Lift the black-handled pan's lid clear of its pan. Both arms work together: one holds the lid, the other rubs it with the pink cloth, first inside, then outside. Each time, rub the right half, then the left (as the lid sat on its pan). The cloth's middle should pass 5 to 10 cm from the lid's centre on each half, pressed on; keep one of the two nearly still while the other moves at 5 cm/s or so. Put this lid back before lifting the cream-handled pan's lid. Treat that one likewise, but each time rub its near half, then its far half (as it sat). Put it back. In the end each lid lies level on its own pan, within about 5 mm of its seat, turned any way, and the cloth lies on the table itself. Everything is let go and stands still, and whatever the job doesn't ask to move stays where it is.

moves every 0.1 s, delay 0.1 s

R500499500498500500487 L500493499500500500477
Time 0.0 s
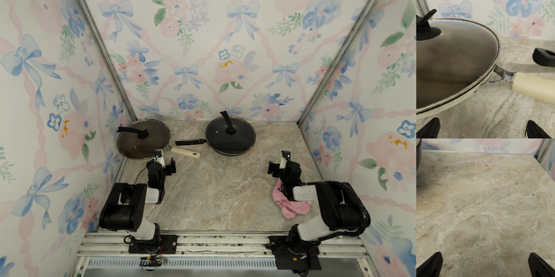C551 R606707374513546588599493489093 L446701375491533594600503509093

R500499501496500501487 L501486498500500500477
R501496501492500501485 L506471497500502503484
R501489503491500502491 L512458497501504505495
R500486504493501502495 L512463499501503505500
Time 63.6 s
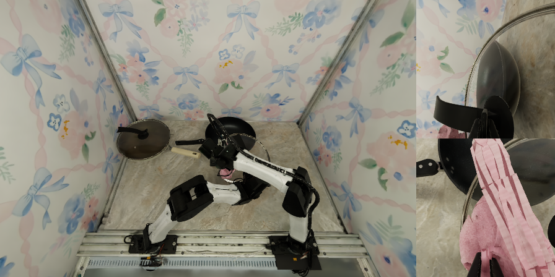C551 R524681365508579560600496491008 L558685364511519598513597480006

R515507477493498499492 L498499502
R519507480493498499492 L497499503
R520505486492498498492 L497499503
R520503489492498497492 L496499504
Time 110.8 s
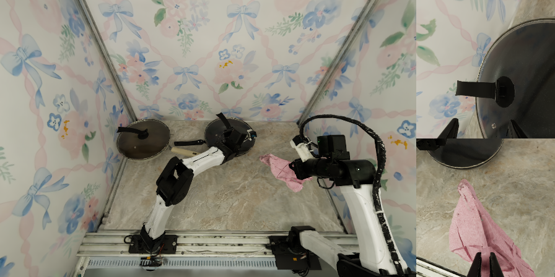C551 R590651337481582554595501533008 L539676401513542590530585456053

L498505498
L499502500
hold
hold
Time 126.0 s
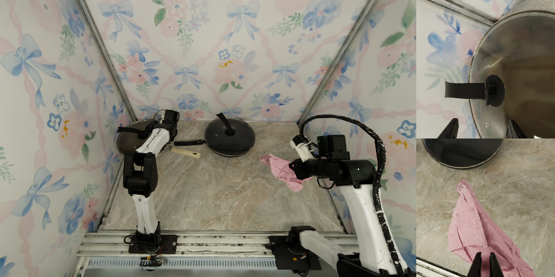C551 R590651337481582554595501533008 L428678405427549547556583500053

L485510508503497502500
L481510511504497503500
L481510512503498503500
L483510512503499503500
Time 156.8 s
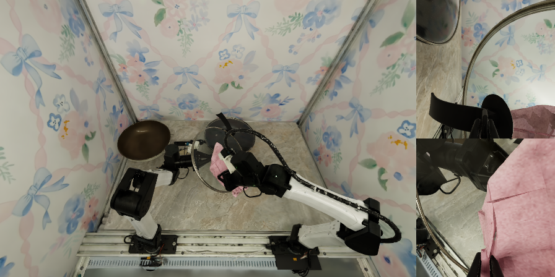C551 R518662330442572539576529558008 L513674360598504517503400502006

R486498486497498498492
R483496487497499498492
R481494489496499498492
R481495491496499498492
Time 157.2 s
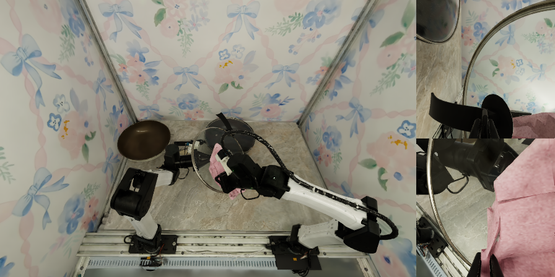C551 R514660327443572539576529558008 L513674359599504516503400502006

R481495493496498498492
R478493493496497499492
R477492495496496500492 L499499502
R479492497496497500492
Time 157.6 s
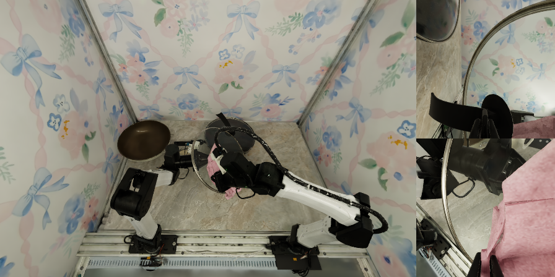C551 R510657327445574539577528557008 L513674359599503516503400502006

R481493501497497500492
R483493503497497500492
R484494505497497500492
R486494508497497500492
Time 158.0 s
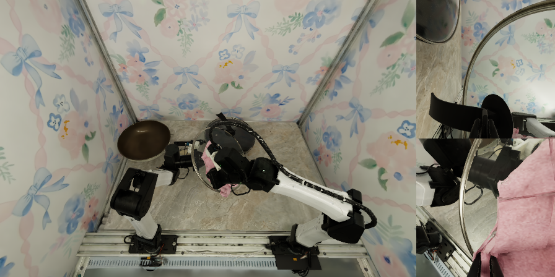C551 R506654329444574538577528557008 L513674360599504517503400502006

R489497511497497499492
R492499513497497499492
R496503515498497499492
R499505516498497499492
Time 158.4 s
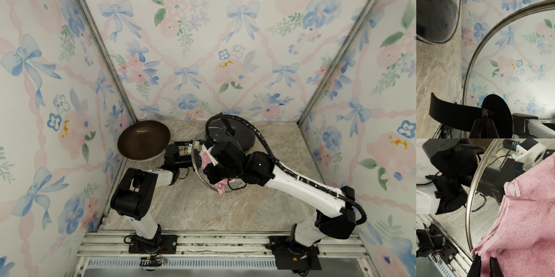C551 R504652331444574536576530558008 L513674360598504517503400502006

R503509516 L500499498
R505511517 L501499497
R507515514 L501499496
R508518509 L501499496
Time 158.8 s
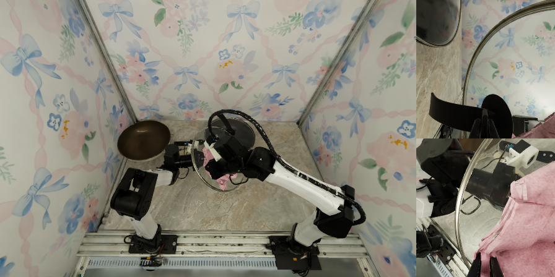C551 R506653336444574536576530557008 L513674361598504519503400503006

R510518504 L501499496
R512517501 L501499497
R512518498 L501499497
R513519495498498498492 L501499498
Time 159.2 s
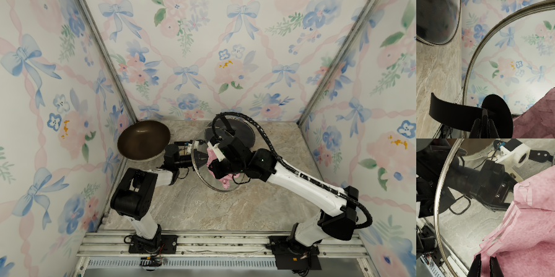C551 R509656338443573537576530558008 L513674360598504518503400503006

R512518493498498498492
R510517492497498498492
R509516492497498498492
R506514493497498497492
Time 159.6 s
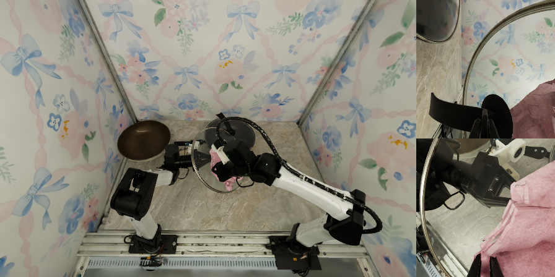C551 R513659336442572538576530558008 L513674359599504516503400502006

R506514492497498497492
R506515491496498497492
R508516490496498497492
R509516490496498496492
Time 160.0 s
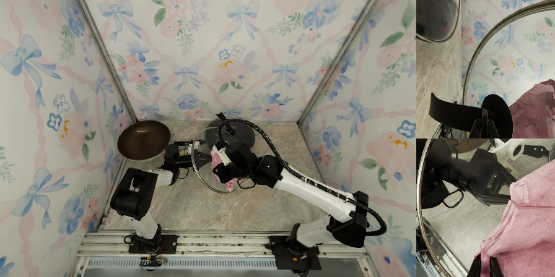C551 R514660336442572538575530558008 L513674359599504516503400502006

R507514491496498496492
R505513493496499496492
R504513494496499496492
R504513494496499496492
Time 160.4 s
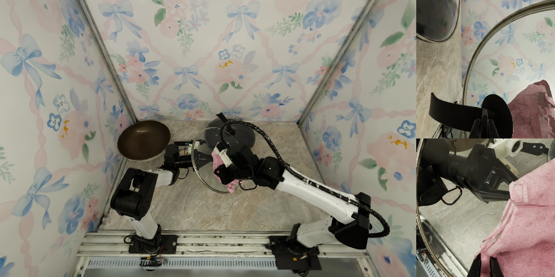C551 R515661335442572538575530558008 L513674359599504516503400502006

R500500500500500500492
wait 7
R501501505
R501501510499500499492
R501501515
R500501518498499498492
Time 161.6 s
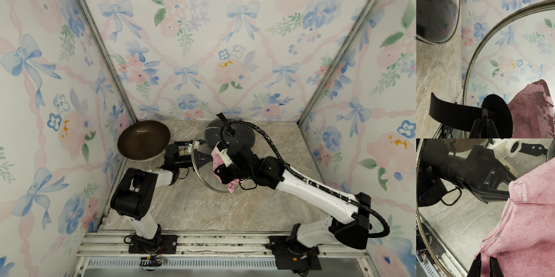C551 R515660336442572538576530558008 L513674360598504517503400502006

R500502520498499498492 L500500498
R500502521499498497492 L500499496
R501503520499498497492 L501500496
R501502520499498497492 L501500496
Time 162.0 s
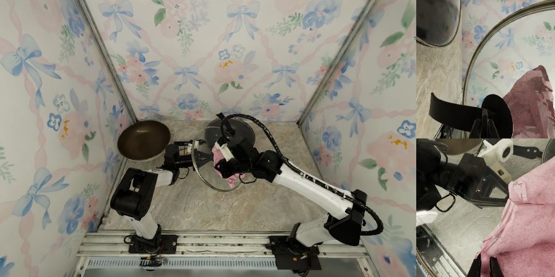C551 R516660341443573537576531557008 L513674361598504519503400502006

R502502520 L501499496
R502501521 L501499496
R502501521 L501499496
R501500522 L501499496
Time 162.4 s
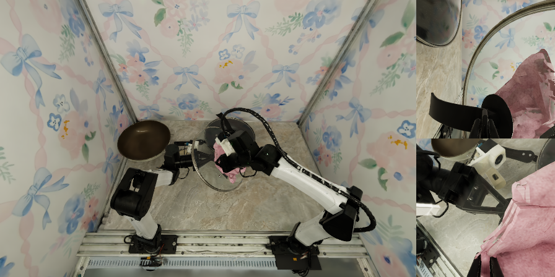C551 R517660347443574536576531557008 L513674361598504519503400503006

R501499522 L500499496
R501499522 L500499497
R500498522 L500499497
R499497522
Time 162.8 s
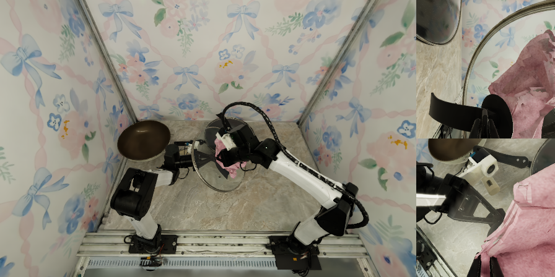C551 R518659352444575535576531557008 L513674360598504518503400503006

R497495522
R496494522
R494492520
R492491519
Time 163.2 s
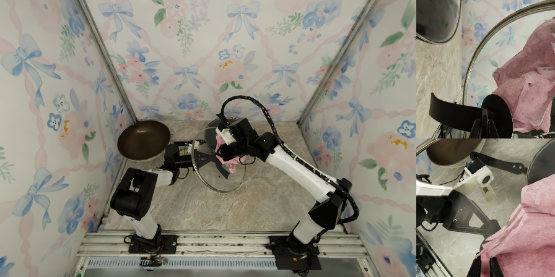C551 R517657358444575535576530557008 L513674360598504517503400503006

R491490518
R491489517
R493490519
R495491521
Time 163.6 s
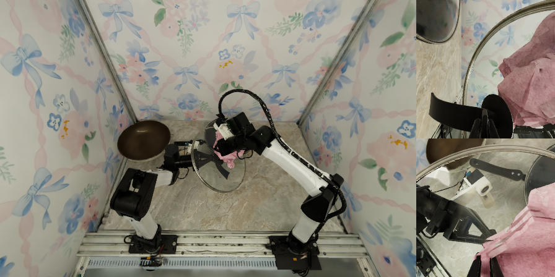C551 R515655361445576535577530557008 L513674360598504517503400503006

R499492523502499502492
R501494524503499502492
R505498522502498501492
R507501522
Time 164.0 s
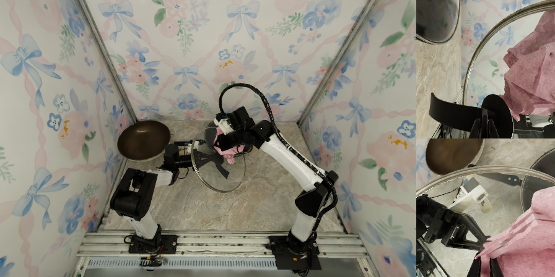C551 R516653366444576534577531556008 L513674360598504517503400503006

R509505519
R511508517
R512511514
R513513511
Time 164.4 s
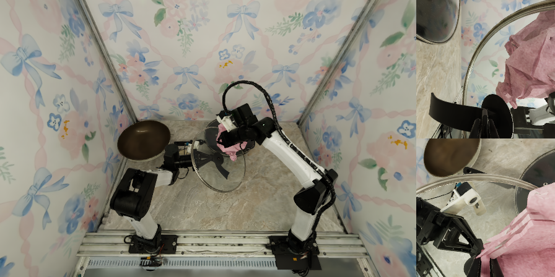C551 R519655370444576533576531557008 L513674360598504517503400503006

R514512508
R514511505503500500492
R513511501
R513513498
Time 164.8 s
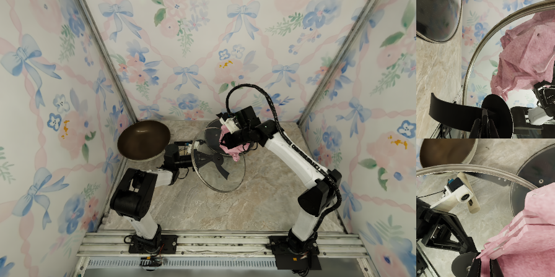C551 R523657370443575534575531558008 L513674360598504517503400504006

R512514496
R511514494
R508513491
R505512488
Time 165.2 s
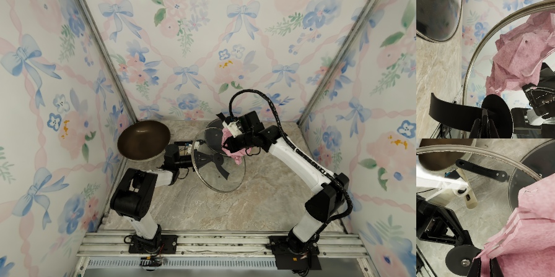C551 R525660368443574535575531558008 L513674360598504517503400504006

R501509487 L500499501
R497507487
R492503487
R489501486
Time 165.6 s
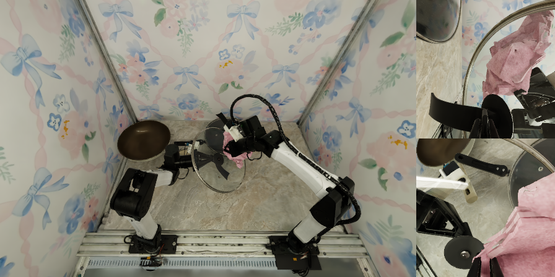C551 R526662364443574536576530558008 L513674360598504517504400503006

R486498489
R485496490
R483492493
R482489496
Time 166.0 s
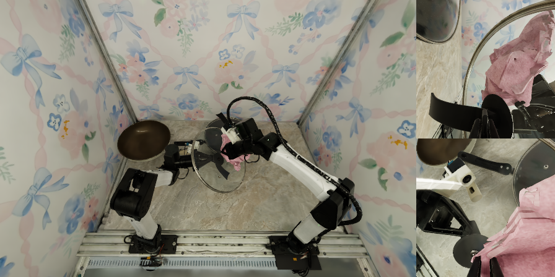C551 R523661361445575537577529558008 L513674360599504517503400502006

R481489500
R483491504 L500502501
R487495505 L500503501
R490497504 L500503501
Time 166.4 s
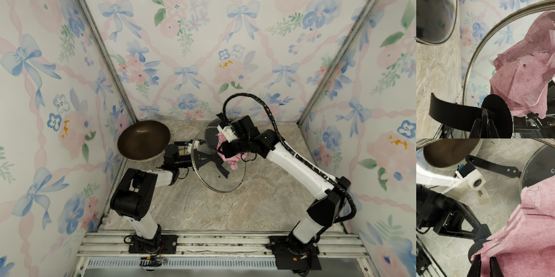C551 R519658360444575536576529557008 L513673360599503517503400500006

R493499503 L500503501
R492499503 L500503501
R500500500500500500492 L500503501
L500503501
L500503501
L500503501
L500503501
L500502501
L500502501
L500502501
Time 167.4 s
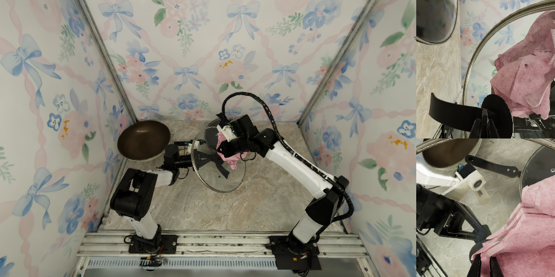C551 R519658360445576535577529557008 L513673360599503517503400501006

hold
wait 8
R504495499
R507490498
R518479497501501500492 L502498499502500501495
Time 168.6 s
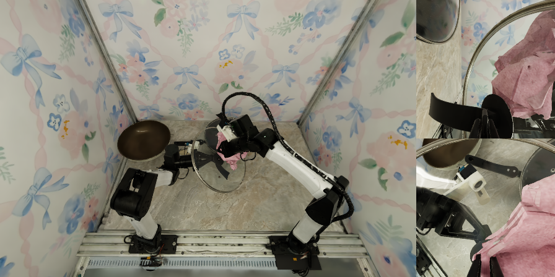C551 R519658360445576535577529557008 L513674360599504517503400502006

R528469496502502501492 L504497498504499502495
R527468496503501501492 L504497498505499502495
R533462495505502501492 L507493497508497504495
R536460494506502501492 L508490497511496506495
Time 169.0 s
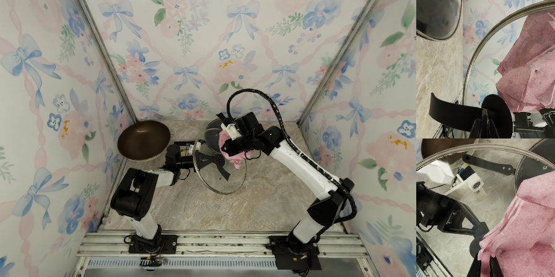C551 R524654360446576535578530555008 L515675358599505515505400502006

R541457493507502501492 L509487496513495507495
R545456492508503500492 L510485496515494509495
R545456491509503500492 L511486496516494511495
R545460489509503499492 L511488497516493512495
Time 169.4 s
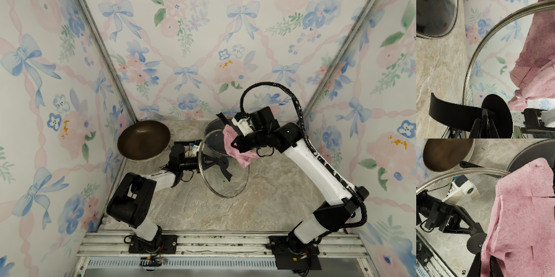C551 R536643359446574541579528554008 L520673355598511517513401490006

R546463488509504499492 L510489498516493513495
R547464487509504498492 L509490498516493514495
R547464486509504498492 L509489498516494514495
R547464486509504497492 L509487498517494514495
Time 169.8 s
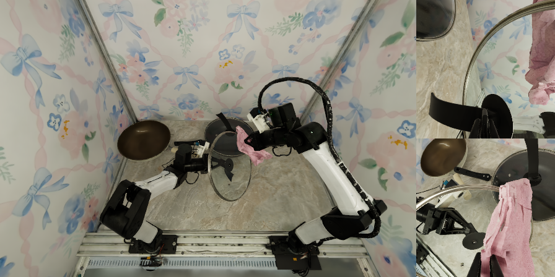C551 R548635357449572548582524551008 L525673352595522521527406479006

R547467484509505497492 L508484497517495513495
R546469483509505496492 L507481497518496512495
R547472485509506495492 L507477497519496513495
R548472488510506495492 L508474497520496513495
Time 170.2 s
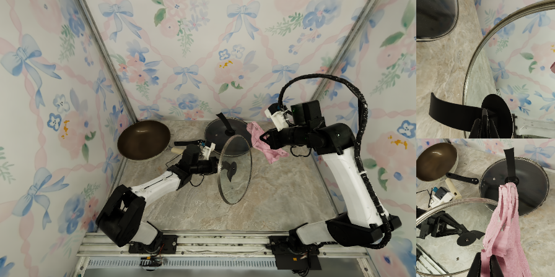C551 R560628355453570555585520548008 L529674349591533525539413470006

R543476491509505495492 L506472498519497511495
R538481501508505494492 L506469497521497512495
R534484510508504493492 L506467497523497513495
R527492524506504493492 L506466497524496513495
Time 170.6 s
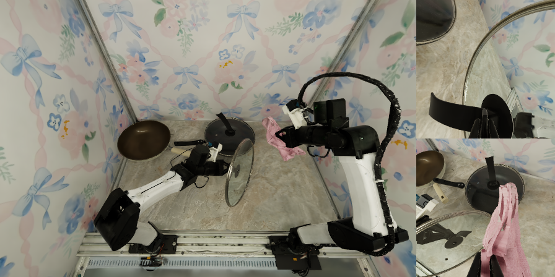C551 R573622355460567563589513543008 L534672346585544529552426458006

R520501534503503494492 L504464497523497512495
R514506538501502495492 L501464501521496510495
R511506540502501496492 L499463503522495510495
R508503540504501496492 L500460504524495511495
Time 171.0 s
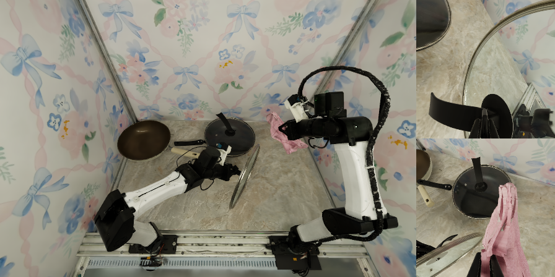C551 R578625365466570562591509540008 L538669341578552534562443446006

R506498530506500497492 L499462505521495508495
R505495524506501498492 L499461505522495509495
R505493519506501498492 L499462507523494510495
R506491514506501499492 L499463509525493513495
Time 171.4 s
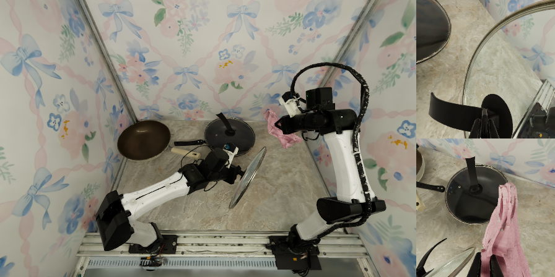C551 R578630374466572561591508540008 L540665339571557542568461437006

R506490510506501499492 L500465510526493515495
R507489506505501499492 L499470513526493516495
R507489504505501499492 L497475516525491518495
R507490503505502499492 L494480519525490519495
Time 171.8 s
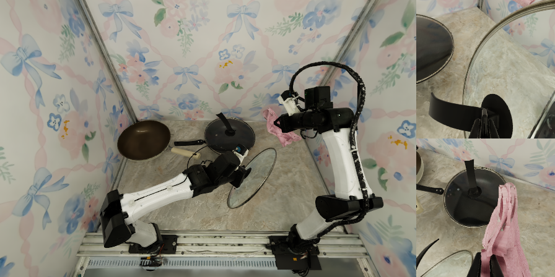C551 R578630376466571562591508541008 L543658336564557551570485430006

R506491503504502499492 L493481522525489520495
R505491502504501499492 L492481524526489520495
R504492501503501499492 L492481525526489520495
R504495500 L492481526526489520495
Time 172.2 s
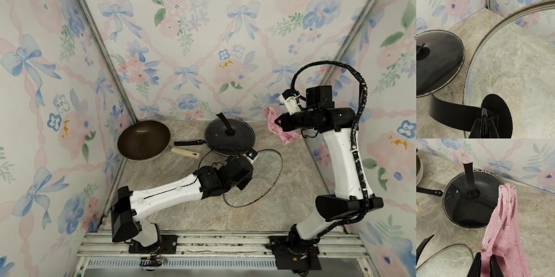C551 R579628377467570564591507540008 L545658337552559562570512429006

R502497500 L492482527527488520495
L492484528527488521495
L491485529527488521495
L493486531527488521495
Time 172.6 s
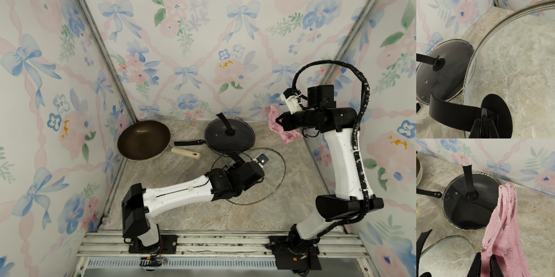C551 R579627377467569565591506540008 L548660339541556572564538433006

L494485532528487521495
R500500498 L496484534529487520495
R500499496 L496484534529487520495
R495498493500501499492 L496486534529486521495
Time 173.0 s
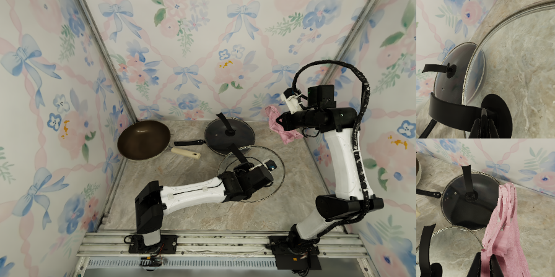C551 R580627377468569565592506540008 L553666345530550581551564442006

R489496490 L495487534529485522495
R476494488500503499492 L494489534529484522495
R464493485499504500492 L492490533528484522495
R472494487499505500492 L486484527523484517495
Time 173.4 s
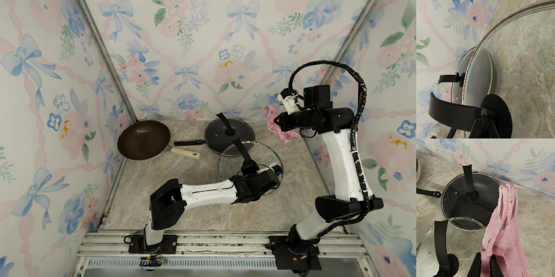C551 R575627376469569565592503540008 L558672350523541588537580453006

R474498488498508501492 L483483526522484515495
R474505488496511500492 L481484526521483515495
R468508487496512500492 L481488527521482515495
R463512485495511501492 L479496524519481516495
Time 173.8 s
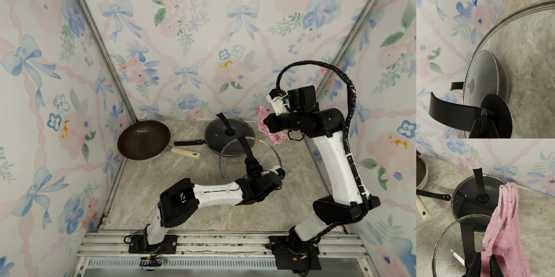C551 R561625371470569566592503538008 L562675355518530594525591466006

R467517488494513501492 L477500524517481517495
R470521491493515500492 L474500523516481516495
R470528492492515500492 L471496521514481513495
R470532491492516499492 L469493518512481511495
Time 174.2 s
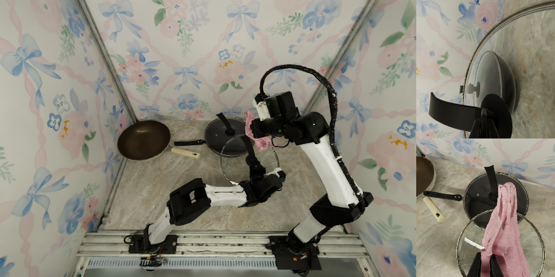C551 R547628366474571566595506531008 L565680359513521597514596477006

R473532490493516499492 L468493515510482510495
R475538490493516498492 L469494512508483508495
R477544491492516496492 L470496510506484507495
R477545493493516496492 L471498509504485506495
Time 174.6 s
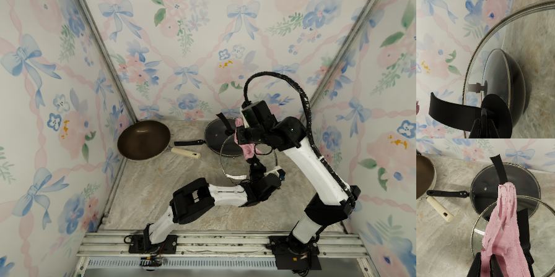C551 R537635362480574564597508521008 L564678361509516598513598483006

R479546494494515496492 L471500508503486507495
R482549494495515495492 L472500508503486506495
R485547495496514495492 L472500508503487506495
R490535498498511496492 L474500507503487506495
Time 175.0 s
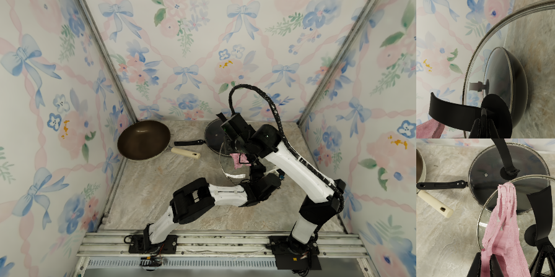C551 R530646359487578561599506512008 L563678361507515599513598484006

R493531501498509497492 L478500505503489505495
R496528503499508497492 L484498501502491504495
R496529503499507496492 L490498498502494502495
R495530502498506495492 L495499497501497501495
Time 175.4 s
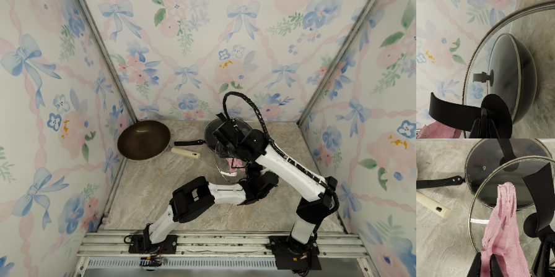C551 R527654359492579561600506505008 L557678364497513599510599488006

R496528501498505495492 L499500497
R498524501499504495492 L500500498
R500522500499503495492
R500521501499503495492
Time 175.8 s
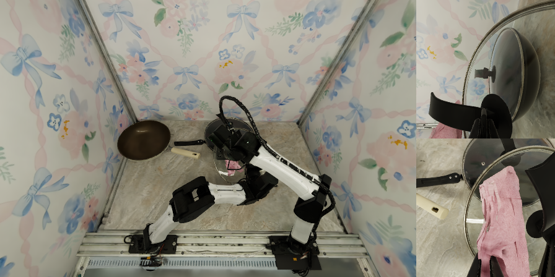C551 R526658359494580560600505503008 L556678364495512599509599489006

R500521501499503495492
R500522502498503495492
R501522501498502494492
R502519500498502494492
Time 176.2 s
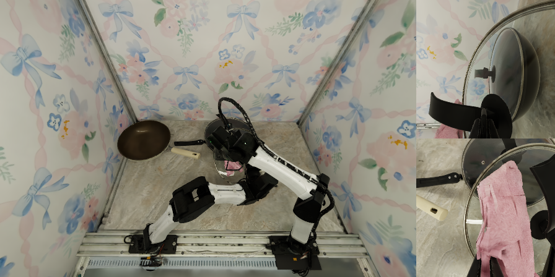C551 R525660360495580560600505502008 L556678364495512599509599489006

R503517499499502495492
R503515499499502495492
R504515499499502495492
R504512499499502495492
